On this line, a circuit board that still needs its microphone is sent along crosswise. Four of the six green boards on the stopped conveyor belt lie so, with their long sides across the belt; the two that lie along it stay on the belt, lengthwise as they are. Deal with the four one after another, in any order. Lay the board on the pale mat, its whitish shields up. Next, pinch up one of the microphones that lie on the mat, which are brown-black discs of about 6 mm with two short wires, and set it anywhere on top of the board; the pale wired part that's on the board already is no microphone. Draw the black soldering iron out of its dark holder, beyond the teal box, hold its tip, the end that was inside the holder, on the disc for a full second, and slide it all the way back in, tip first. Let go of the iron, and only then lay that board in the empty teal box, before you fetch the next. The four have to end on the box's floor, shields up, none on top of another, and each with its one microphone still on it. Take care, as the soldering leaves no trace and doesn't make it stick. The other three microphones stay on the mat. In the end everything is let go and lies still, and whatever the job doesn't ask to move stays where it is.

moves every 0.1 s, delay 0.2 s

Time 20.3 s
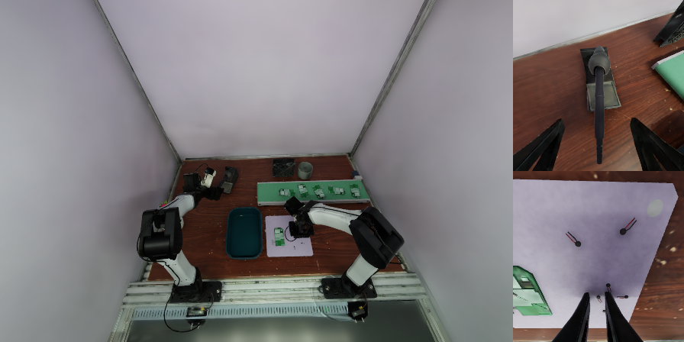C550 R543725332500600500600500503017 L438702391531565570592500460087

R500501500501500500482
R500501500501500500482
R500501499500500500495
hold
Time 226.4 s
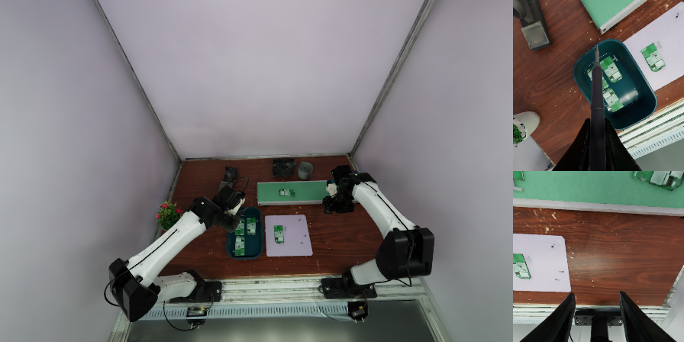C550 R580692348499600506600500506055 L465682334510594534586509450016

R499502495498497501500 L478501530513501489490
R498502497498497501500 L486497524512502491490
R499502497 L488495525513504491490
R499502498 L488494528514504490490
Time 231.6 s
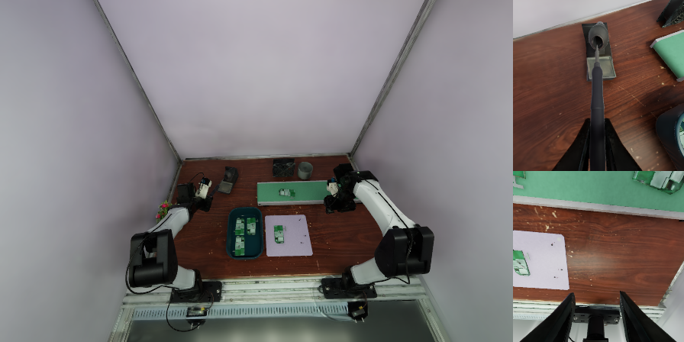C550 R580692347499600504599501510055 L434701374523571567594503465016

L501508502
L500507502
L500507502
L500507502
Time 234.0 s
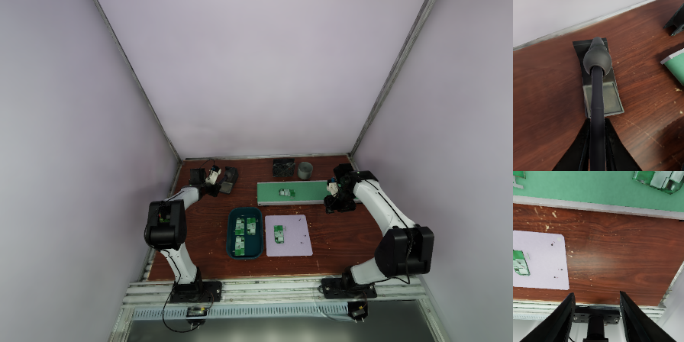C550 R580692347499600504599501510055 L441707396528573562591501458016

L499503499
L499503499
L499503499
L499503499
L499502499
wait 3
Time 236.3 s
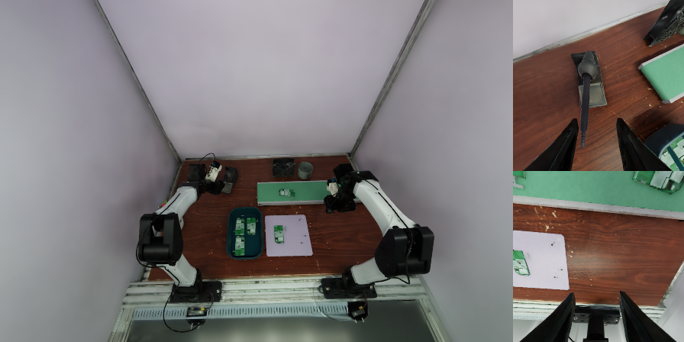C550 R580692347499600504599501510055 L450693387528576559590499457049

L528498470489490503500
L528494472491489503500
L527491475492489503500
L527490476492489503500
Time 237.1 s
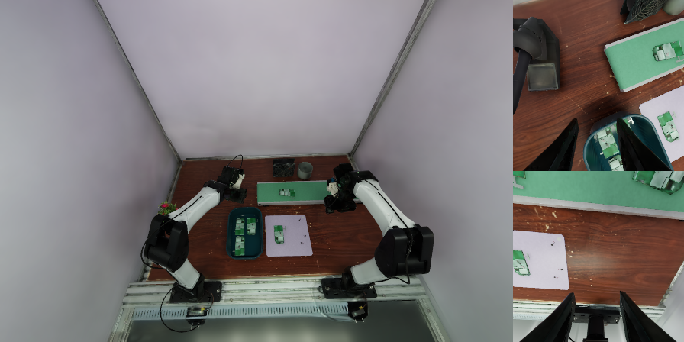C550 R580692347499600504599501510055 L476694371522587544594493467049

L525507474487489506500
L524507473488489506500
L525506473488490506500
L524506472488490506500
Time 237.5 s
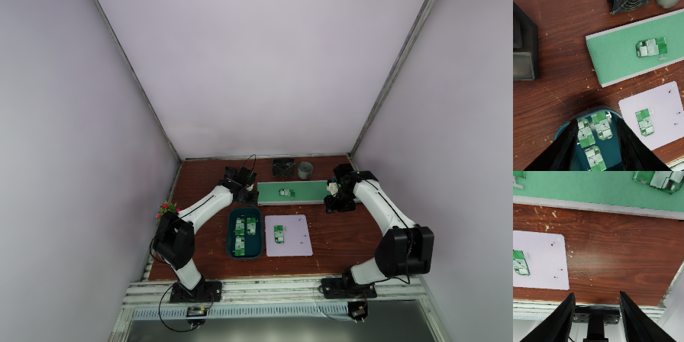C550 R580692347499600504599501510055 L489693364518591536596492473049

L524505474488490506500
L524507473488490507500
L524508472488490507500
L522508471488490507500
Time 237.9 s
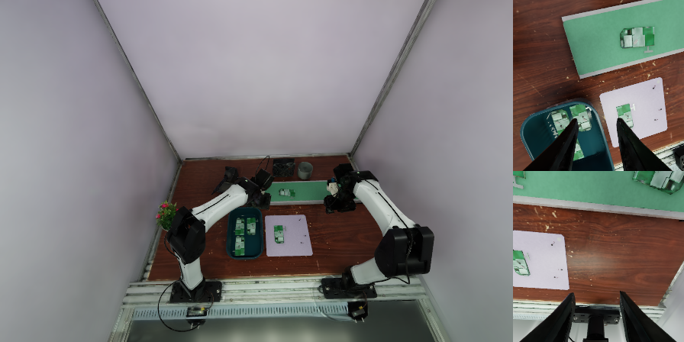C550 R580692347499600504599501510055 L502694357516595528597490479049

L519515471488490508500
L517521470487490508500
L516525471486490508500
L511533471486490507500
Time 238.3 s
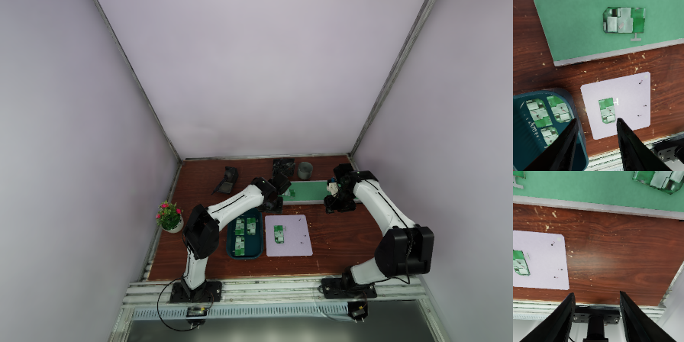C550 R580692347499600504599501510055 L514696350512597519599491486049

L506534474487491507500
L501533477488492506500
L498529481490494506500
L496526484491495505500
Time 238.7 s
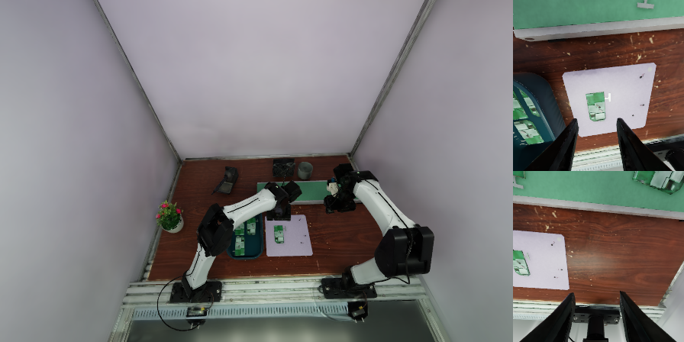C550 R580692347499600504599501510055 L520706344508599509600493495049

L495523486493496505500
L494522488494497505500
L493522488494498505500
L493521489494498505500
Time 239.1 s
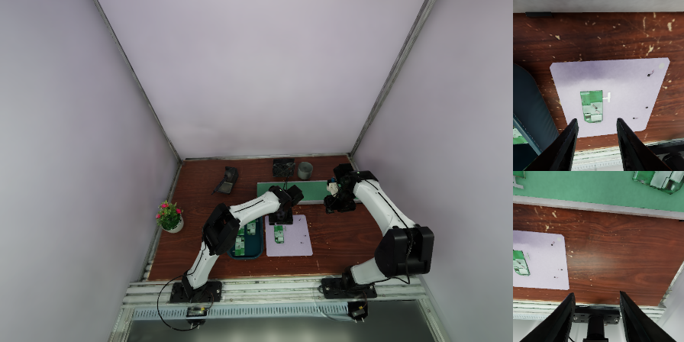C550 R580692347499600504599501510055 L521711341507600504600493499049

L492519489495499505500
L492518489495499505500
L492518489495499506500
L492517489495499506500
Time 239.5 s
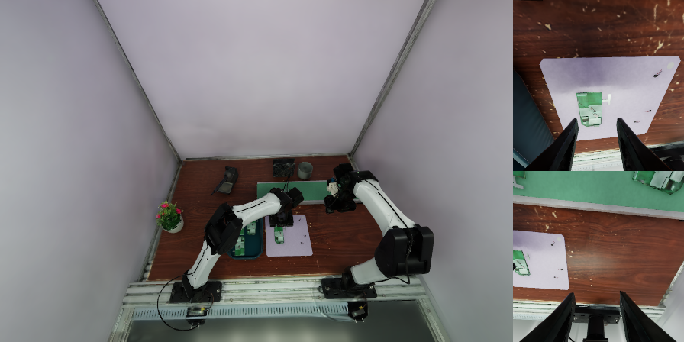C550 R580692347499600504599501510055 L522714340507600501600493501049

L491514490496499506500
L491510492497500505500
L490508493497500505500
L490508493497500505500
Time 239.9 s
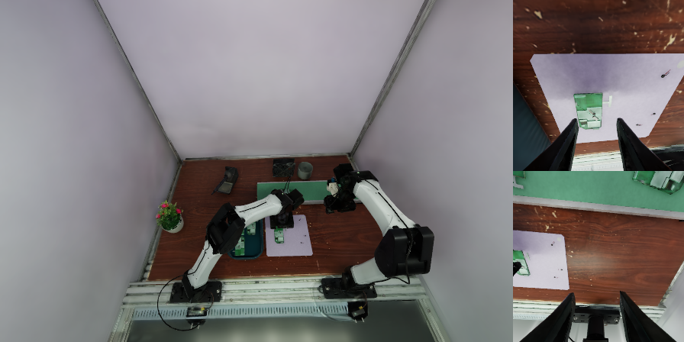C550 R580692347499600504599501510055 L523716339507600499600493502049

L489508492497500505500
L490507493498500505500
L492506495498500504500
L495502497
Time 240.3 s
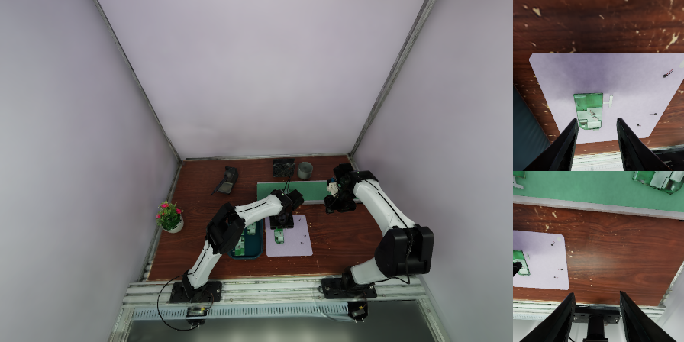C550 R580692347499600504599501510055 L522718339505600498600495503049

L496501499
L498501500
L499500500
hold
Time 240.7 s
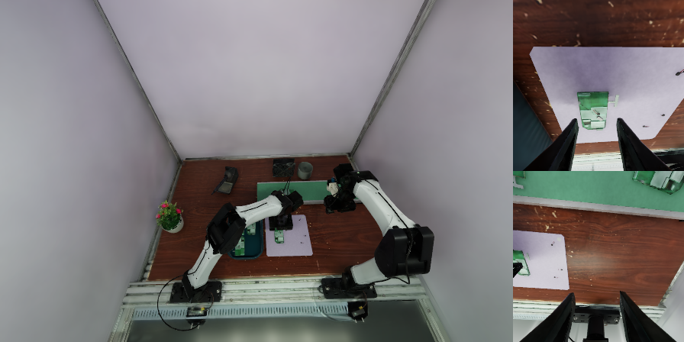C550 R580692347499600504599501510055 L521718338504600497600496502049

hold
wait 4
L500504500500501501506
L500508499499502502506
L500509498
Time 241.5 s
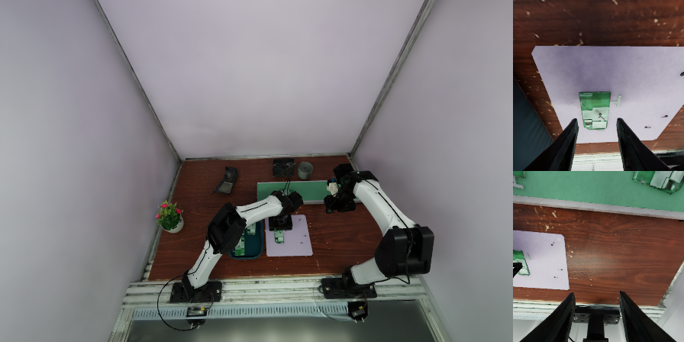C550 R580692347499600504599501510055 L520719338503600497600498503052

L500509498
L500506499500501501500
L500505500
L499508499499501501500
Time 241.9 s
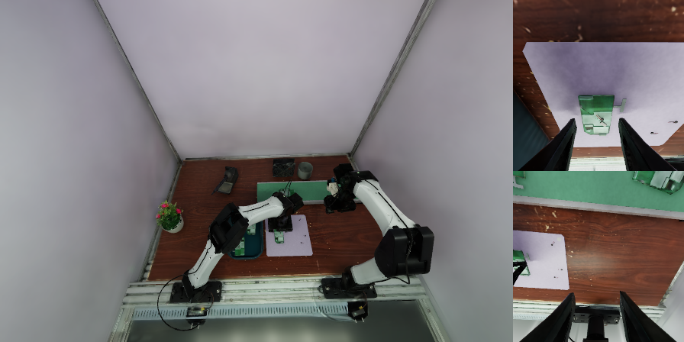C550 R580692347499600504599501510055 L520721337500600495600500502055

L499509499
L499509499499501501500
L499507499
L500505500
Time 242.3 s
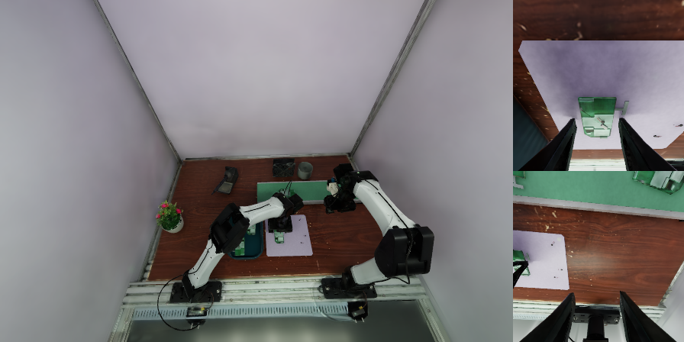C550 R580692347499600504599501510055 L519723337499600495600501502055

L500504500
L500504500
L500504500
L500504500
L500504500
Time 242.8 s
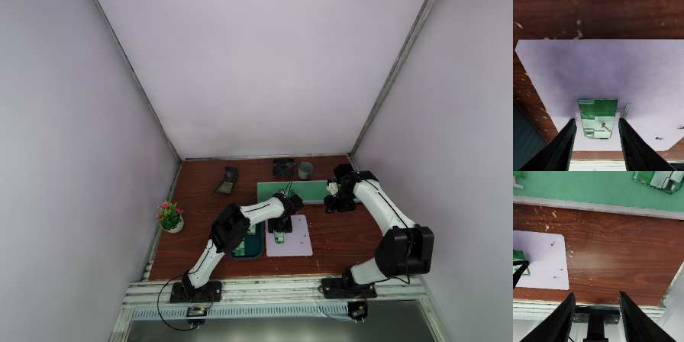C550 R580692347499600504599501510055 L519723337499600495600501502055

L500502500
hold
hold
hold
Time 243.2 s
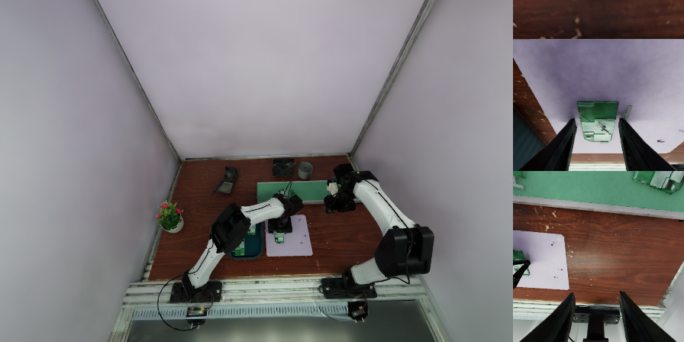C550 R580692347499600504599501510055 L519724337499600495600502502055

L500500500499501500495
L500500500499501501495
L500500499499500501495
L499500500499500501495
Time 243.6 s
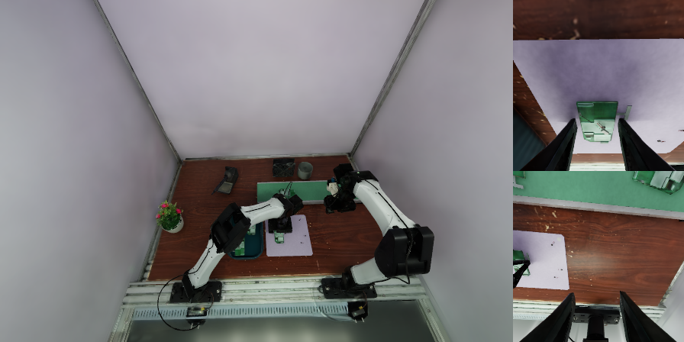C550 R580692347499600504599501510055 L520724337499600495600501501051

L499500499500500501495
L499500499500500501495
L499500499500500501495
L499500499500500501495
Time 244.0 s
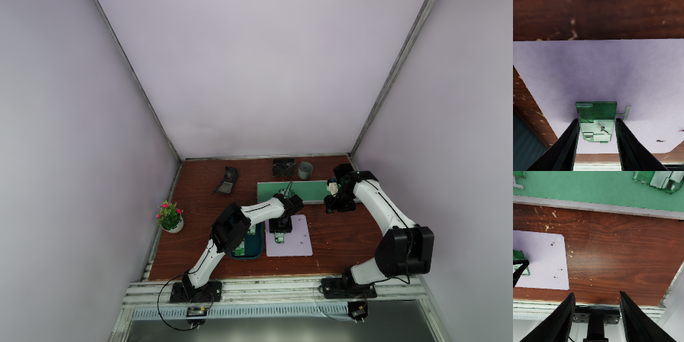C550 R580692347499600504599501510055 L520724337499600495600501501044

L499500499500500501495
L499500500500500500495
L499490500500500500508
L499480499
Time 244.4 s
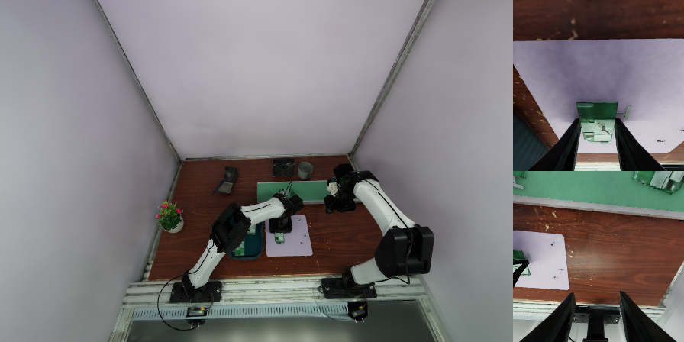C550 R580692347499600504599501510055 L520724337499600494600501501043

L499459500
L502440502
L491429498
L477426492501499498500
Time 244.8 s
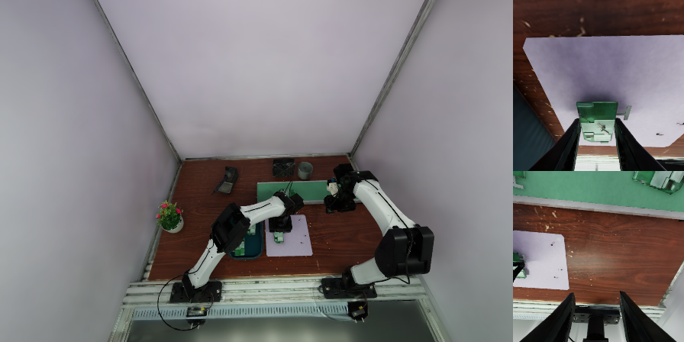C550 R580692347499600504599501510055 L520718337497600493600503501043

L461442485
L456457483
L452473485
L466484492501498498500
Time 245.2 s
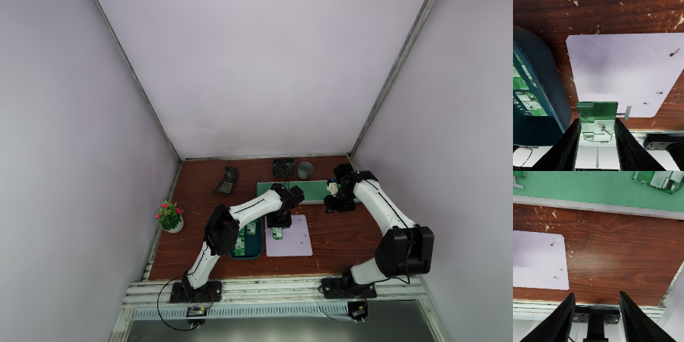C550 R580692347499600504599501510055 L512702332496600493600504500043

L471490495503498496500
L472494496504499494500
L468496493504499494500
L475492498505499493500
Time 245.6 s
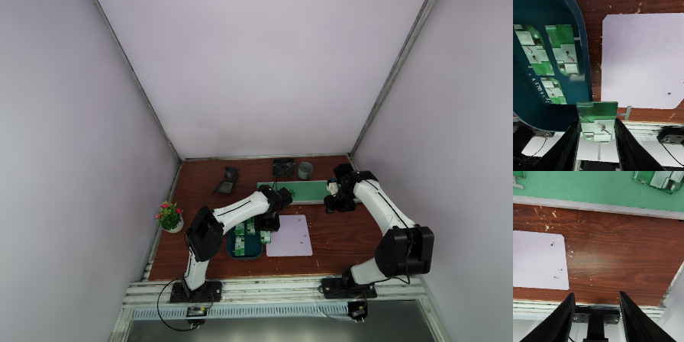C550 R580692347499600504599501510055 L499702327492599489600508501043

L485495502506499492500
L491499504506500492500
L493502504505499493500
L495500505505499493500
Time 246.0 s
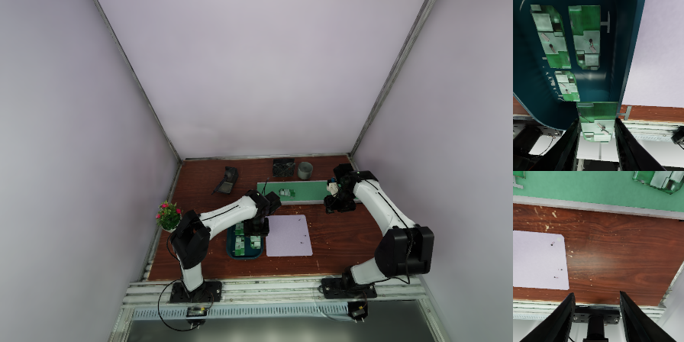C550 R580692347499600504599501510055 L491704323493599489600507502043

L497498506505499493500
L498497506505499493500
L498496505505500493500
L498497504505500494500
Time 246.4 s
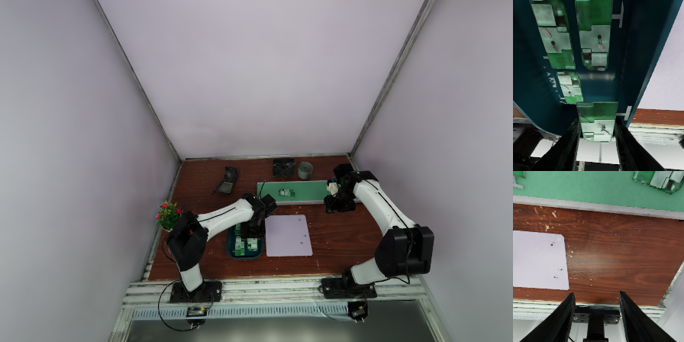C550 R580692347499600504599501510055 L488707323493599489600507503043

L498496504505499494500
L500494505505499494500
L501492507505499494500
L502491507505499494500
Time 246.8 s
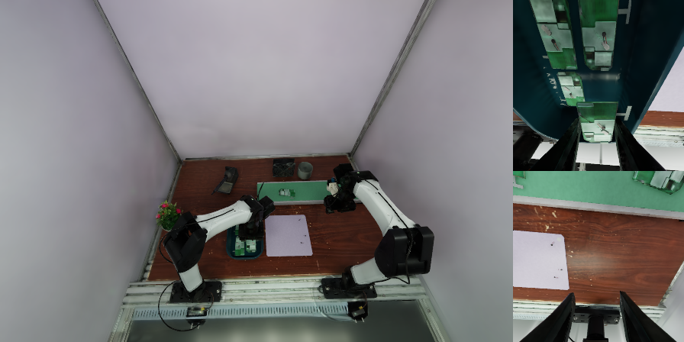C550 R580692347499600504599501510055 L486708322493599489600507502043

L502491507505499494500
L502491506505499494500
L502491506505499494500
L502492505504499495500
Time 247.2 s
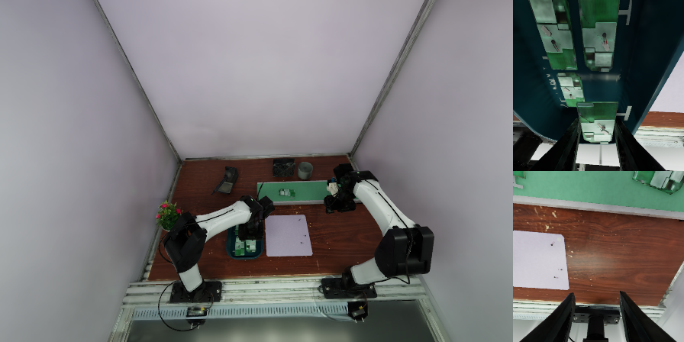C550 R580692347499600504599501510055 L486708322495599490600506503043

L502495504502500497500
hold
hold
hold
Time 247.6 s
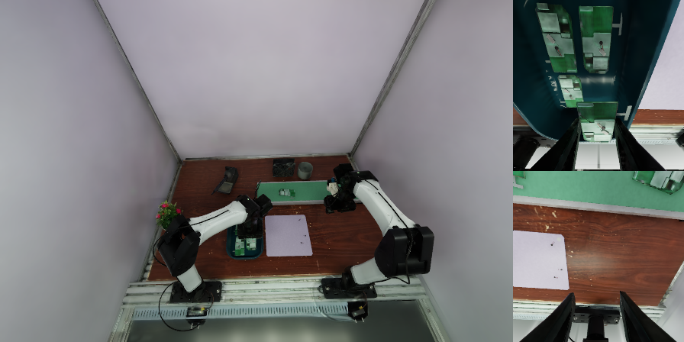C550 R580692347499600504599501510055 L487706324499600494600501503043

hold
L500509499
L499517499
L499527498500501500500
L500530499
